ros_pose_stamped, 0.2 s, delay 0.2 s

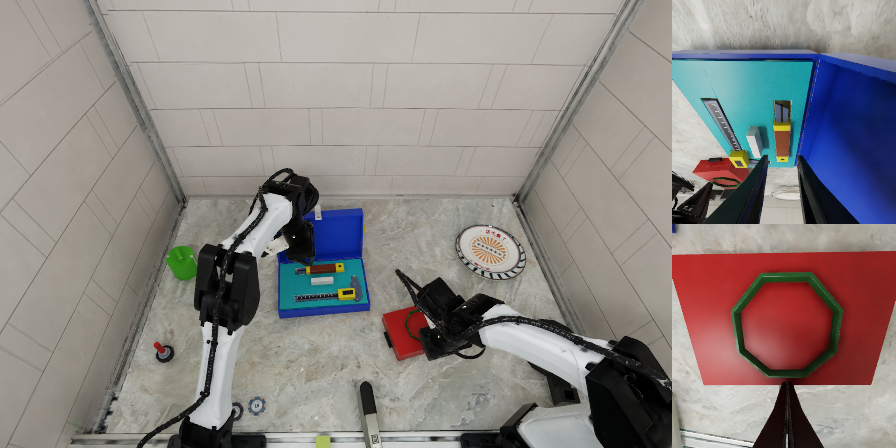R 211 -177 49, 18 4 -98, 26 -97 0, 0. L 432 131 102, 2 -21 -98, 100 8 0, 30. Camera -122 66 886, 65 -1 -76, -1 -100 1
right_pose: {position: {x: 0.2113, y: -0.1766, z: 0.0488}, orientation: {x: -0.987, y: -0.130, z: -0.091, w: 0.011}}
right_gripper: {position: 0.0000}
left_pose: {position: {x: 0.4315, y: 0.1306, z: 0.1017}, orientation: {x: 0.675, y: 0.730, z: -0.069, w: 0.077}}
left_gripper: {position: 0.0305}

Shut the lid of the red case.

right_pose: {position: {x: 0.2015, y: -0.1815, z: 0.0736}, orientation: {x: -0.988, y: -0.131, z: -0.078, w: 0.004}}
left_pose: {position: {x: 0.4331, y: 0.1324, z: 0.1193}, orientation: {x: 0.745, y: 0.661, z: -0.021, w: 0.085}}
left_gripper: {position: 0.0447}
